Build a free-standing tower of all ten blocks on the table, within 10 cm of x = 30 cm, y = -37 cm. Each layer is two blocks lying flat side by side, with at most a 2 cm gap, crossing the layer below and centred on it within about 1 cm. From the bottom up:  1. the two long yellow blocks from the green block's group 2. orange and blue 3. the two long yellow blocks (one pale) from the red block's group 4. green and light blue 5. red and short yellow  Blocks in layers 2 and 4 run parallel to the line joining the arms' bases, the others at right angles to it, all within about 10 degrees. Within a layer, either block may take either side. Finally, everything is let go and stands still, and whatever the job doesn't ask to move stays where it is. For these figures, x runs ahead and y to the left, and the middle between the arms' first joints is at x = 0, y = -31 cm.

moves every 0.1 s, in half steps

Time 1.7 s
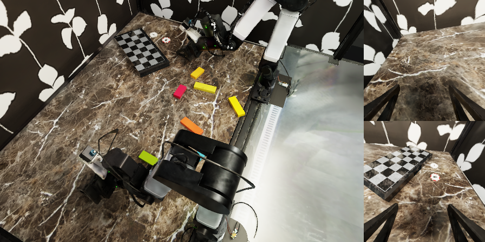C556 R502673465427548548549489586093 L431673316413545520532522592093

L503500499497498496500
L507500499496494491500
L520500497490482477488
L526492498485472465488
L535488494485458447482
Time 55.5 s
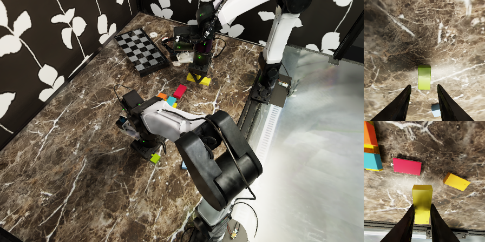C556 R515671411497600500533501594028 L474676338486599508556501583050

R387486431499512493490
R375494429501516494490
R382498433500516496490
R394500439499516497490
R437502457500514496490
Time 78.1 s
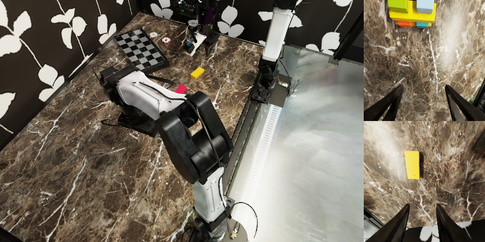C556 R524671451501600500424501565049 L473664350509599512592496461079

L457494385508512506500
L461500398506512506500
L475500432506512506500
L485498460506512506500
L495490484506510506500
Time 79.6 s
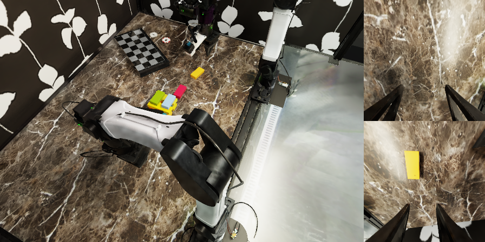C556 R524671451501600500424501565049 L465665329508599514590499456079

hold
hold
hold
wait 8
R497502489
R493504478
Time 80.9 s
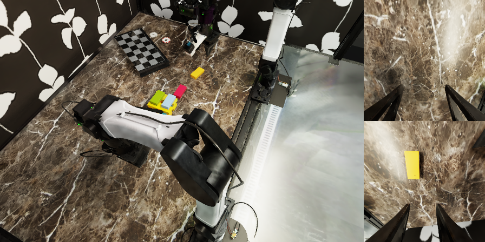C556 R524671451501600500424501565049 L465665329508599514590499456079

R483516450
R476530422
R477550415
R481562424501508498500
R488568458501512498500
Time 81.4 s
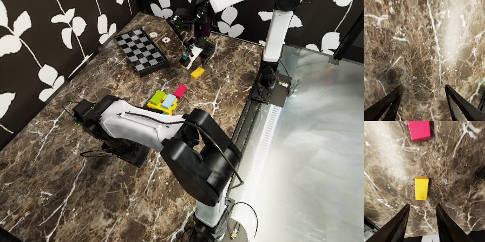C556 R519676437500600500422500562049 L465665329508599514590499456079

R495572479501510498500
R500562496501508498500
R500550500
R497532501
R503524499
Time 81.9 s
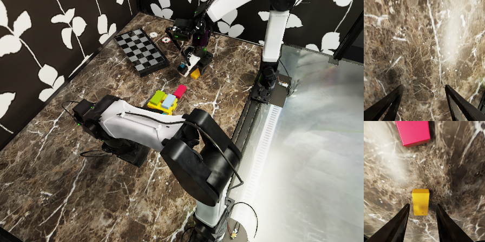C556 R517683436498600501424498565049 L465665329508599514590499456079

R508520497
R513520498498502495500
R514520496499502493500
R514520496499502493500
R513516498498502495466
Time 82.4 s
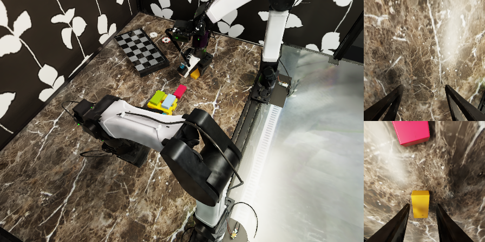C556 R518685436499600501424499565042 L465665329508599514590499456079

R508510497499500497466
R503486499499500497482
R501466498498500499489
R501442498498500499489
R496420498500500500489
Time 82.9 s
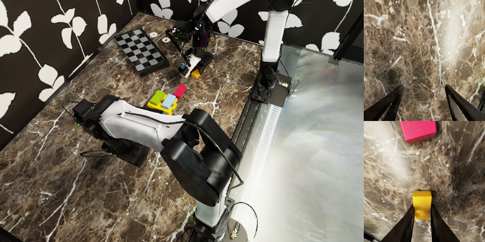C556 R519683435502600500424502565028 L465665329508599514590499456079

R483396484501512503490
R477384470501522503490
R463392437501544503490
R454406415500564500490
R444436396497584496490
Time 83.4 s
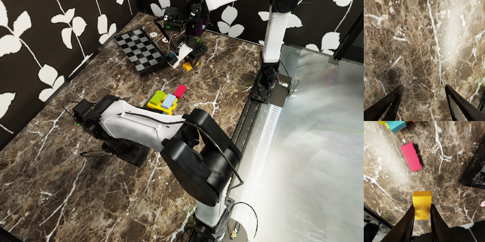C556 R510666427497600501434498575028 L465665329508599514590499456079

R435466391497598494490
R434490390497608492490
R429492390498612495490
R425490390499612497490
R422488391500612500490
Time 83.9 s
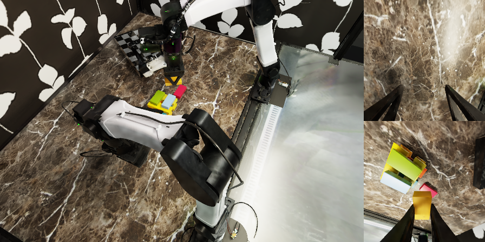C556 R492663401499600501490499600028 L465665329508599514590499456079

R431496403498606499490
R442502413499596497490
R466502441498574495490
R478500464500554496490
R499494486500534496490
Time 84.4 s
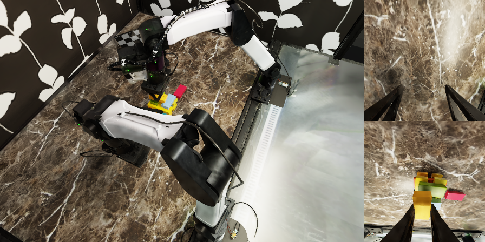C556 R480666386500600501536499593028 L465665329508599514590499456079

R502490496501520498490
R503488499500510500490
R499488497
R499488497
R499488497
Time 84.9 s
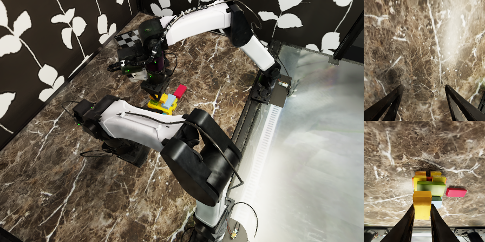C556 R481666386501600501542498591028 L465665329508599514590500456079

R499490497
R497492496
R499494497
R498494499
hold
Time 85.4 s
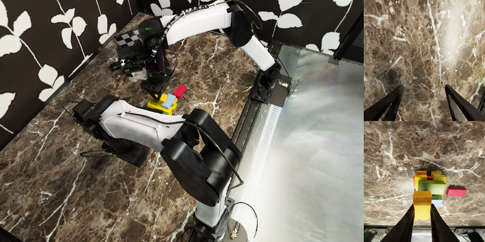C556 R481665385501600501542499591028 L465665329508599514590500456079

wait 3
R502504496
R503510495
R504522493
R505532491
R504530493
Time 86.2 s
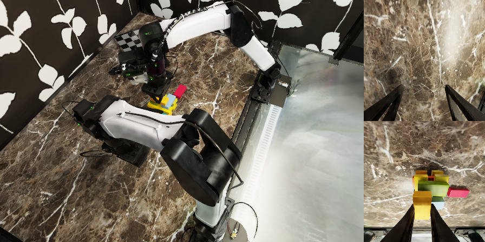C556 R482668385503600501541498591028 L465665329508599514590500456079

R498522495
R495510497
R496502500
R496500500
R496500500
R496500500
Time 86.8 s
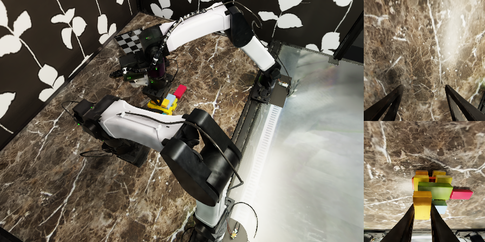C556 R482670384502600501541498591028 L465665329508599514590500456079

R496500500
R496500500498502504514
R496500498499502502514
R498476499499502502511
R502454501
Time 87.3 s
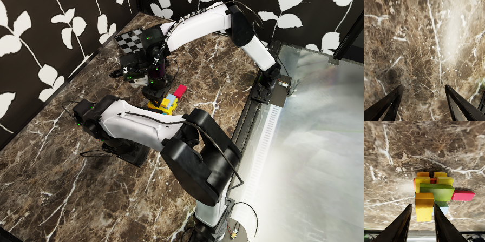C556 R481670384500600501542499591040 L465665329508599514590500456079

R504438502
R505432503
R520448513503486495500
R529460522506472494500
R540478539509446500505
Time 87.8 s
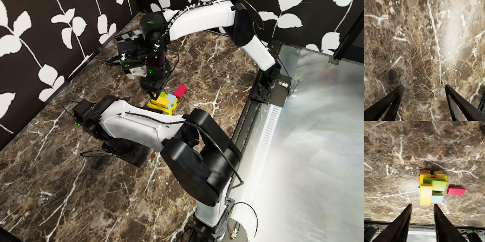C556 R481660384497600500536501593041 L465665329508599514590500456079

R546478554509422509505
R545476565507402522505
R524474569501390532500
R514492568497382537500
R510512562495376536500
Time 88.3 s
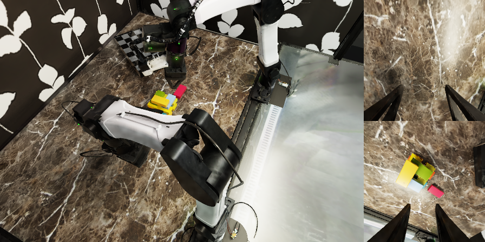C556 R494659397489599497481501598047 L465665329508599514590500456079

R511544556489374533500
R511564547485370533500
R507574538481378531500
R505572530480386530500
R496548512482410526500
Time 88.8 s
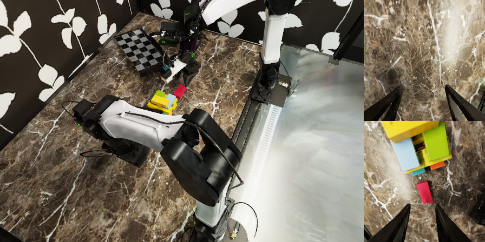C556 R501673410486597480425504566047 L465665329508599514590500456079

R493528501484432521500
R489512490488454514500
R495510488490472506500
R501512489493484501500
R505514491493490496500
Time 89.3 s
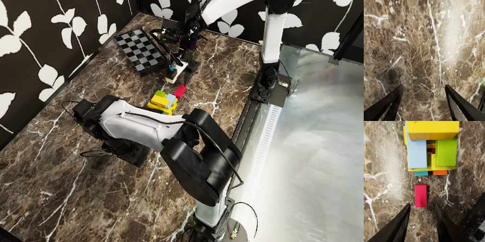C556 R499674410482594473412497548047 L465665329508599514590500456079

R507516495494492494500
R507516495495494493500
R506514497495496493500
R506506497497498494500
R505500498
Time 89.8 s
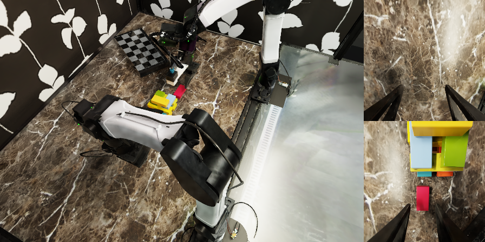C556 R500677410485594470411500545047 L465665329508599514590500456079

R503496499
R499496502
R497496501
R495496502
R495496502
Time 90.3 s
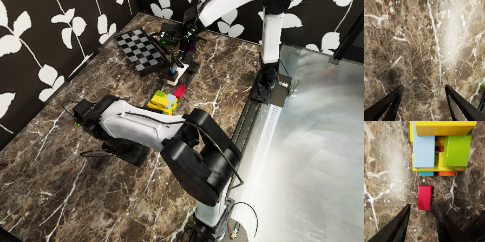C556 R501676410486594470411502545047 L465665329508599514590500456079

R495496502
hold
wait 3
R498510499
R497518496
R497536496
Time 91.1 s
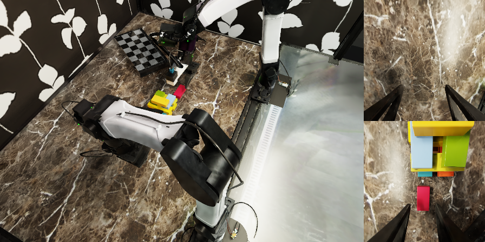C556 R500677410486594470411501545047 L465665329508599514590500456079

R498548495
R503552495
R503548495
R499530497
R499516497
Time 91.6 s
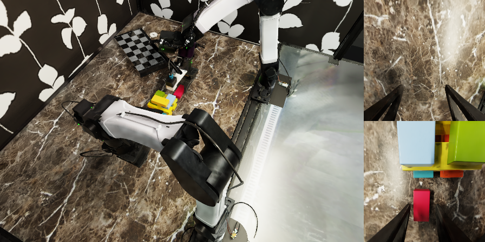C556 R499684410486594470411501545047 L465665329508599514590500456079

R502510496
R506510497
R509510496
R509510496
R508508497500500500469
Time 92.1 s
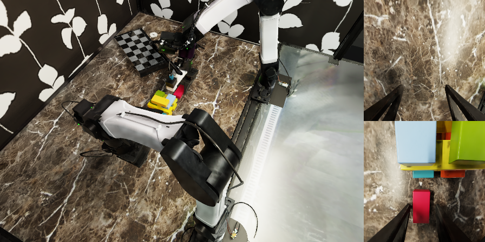C556 R499685410485594470411501545040 L465665329508599514590500456079

R504502497500500500469
R501480498502500501483
R501460498502500501488
R501436498502500501488
R496412498501500503488
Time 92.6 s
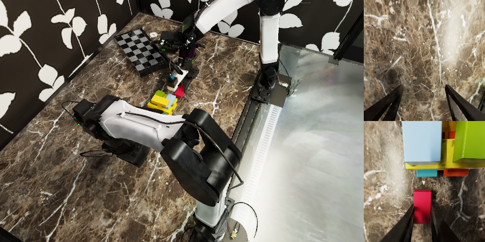C556 R500682409487594470411503546029 L465665329508599514590500456079

R488390496502512505490
R489382492502526505490
R489396483502552501490
R485410476501574498490
R477438474501596498490
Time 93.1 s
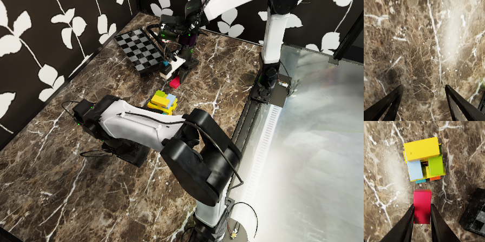C556 R497667406480594472421501561029 L465665329508599514590500456079

R469456477503612499490
R460466481504622502490
R451470485503628506490
R443470488503630511490
R440478489505632512490
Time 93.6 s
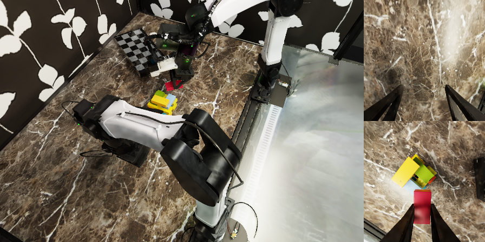C556 R493663397472596493481502598029 L465665329508599514590500456079

R446492492504622509490
R457500495505614507490
R471498507505588507490
R478494511507566508490
R484488517507540508490
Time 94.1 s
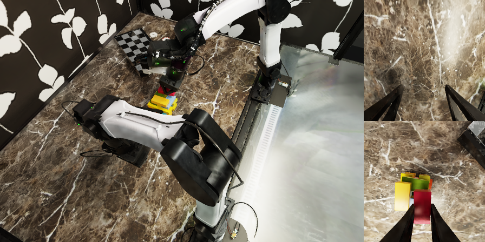C556 R488666394472596510535501594029 L465665329508599514590500456079

R485484515507524508490
R486484513507514508490
R485484510508508506490
R486484509508504506490
R486484509508502506490
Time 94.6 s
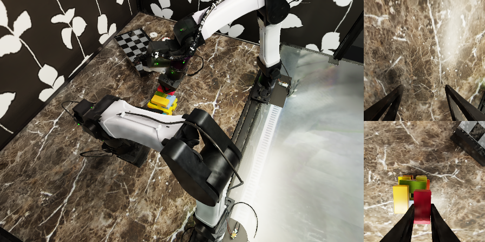C556 R487665395472595513542500591029 L465665329508599514590500456079

R487488507506502506490
R494494503
R496496503
hold
hold
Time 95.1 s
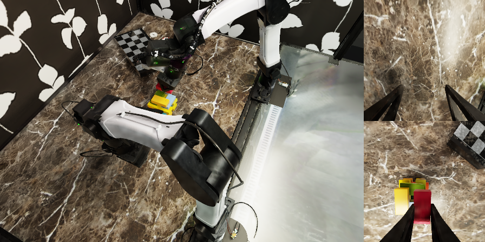C556 R486664396470594515542499591029 L465665329508599514590500456079

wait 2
R499506497
R498512495
R497524492
R497534492
R498536495
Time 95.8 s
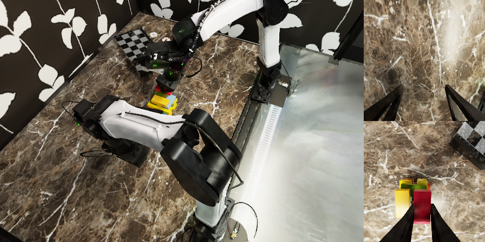C556 R486666395470594515542499591029 L465665329508599514590500456079

R504536497
R503528499
R503518499
R504514500
R506514501
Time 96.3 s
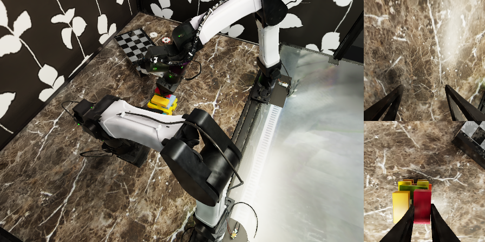C556 R485668394470594515542499591029 L465665329508599514590500456079

R506514501
R509514500
R506510501501502498514
R504504500500500500509
R501478498500500500506
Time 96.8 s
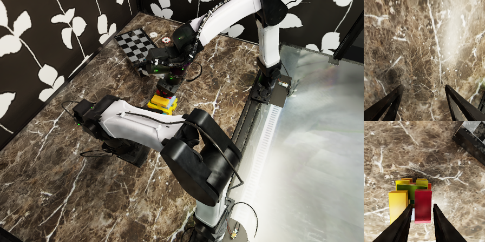C556 R486670395470594515542499591038 L465665329508599514590500456079

R500458500
R500442500
R497430501
R511434522499500502504
R525438543
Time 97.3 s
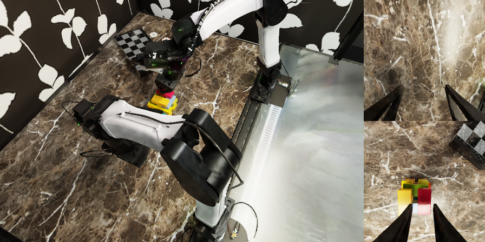C556 R486663395470594515542499591040 L465665329508599514590500456079

R541448581499500502517
R554458612499500502515
R560480622499498502523
R552496611496494503516
R532502571495490504517
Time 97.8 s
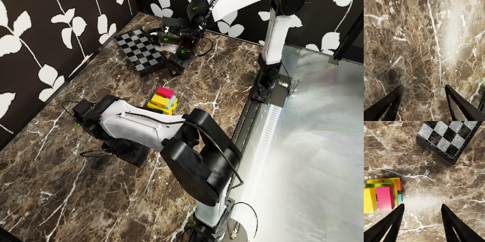C556 R497661417474595518547496588072 L465665329508599514590500456079

R515502544494488506510
R497492514495488509506
R494486499495490509500
R493480496495492509500
R495478497496494507500
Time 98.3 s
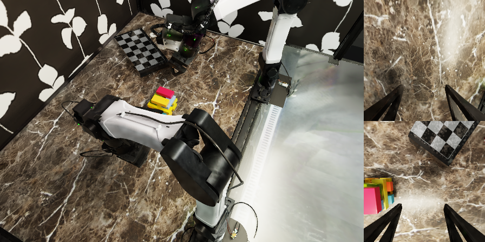C556 R498663421473595517544496590079 L465665329508599514590500456079

R497480496494494506500
R499480497494496506500
R498482499495498504500
R500488500
hold
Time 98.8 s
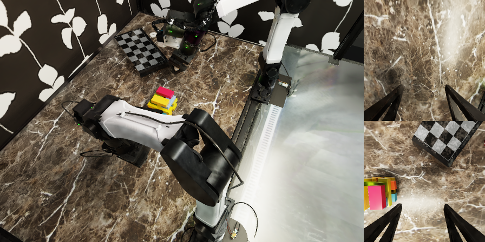C556 R498661420470594515542499591080 L465665329508599514590500456079

hold
hold
hold
hold
hold
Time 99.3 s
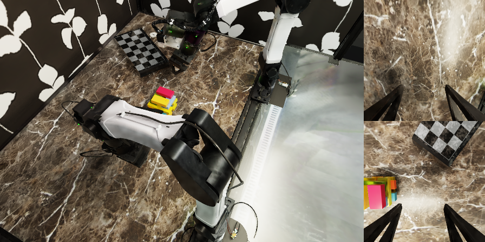C556 R498661420471595514542499591080 L465665329508599514590500456079

R497498501
R496496500
R497498501
hold
hold
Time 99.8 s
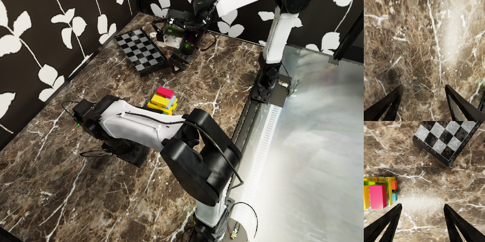C556 R498661420470594514542500591080 L465665329508599514590500456079

hold
hold
hold
hold
hold
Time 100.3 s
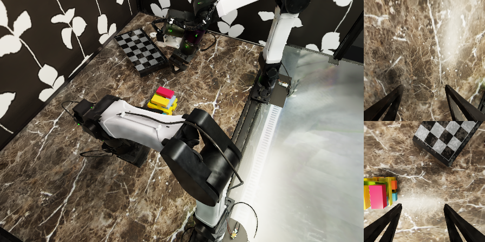C556 R498661420470594514542500591080 L465665329508599514590500456079

done
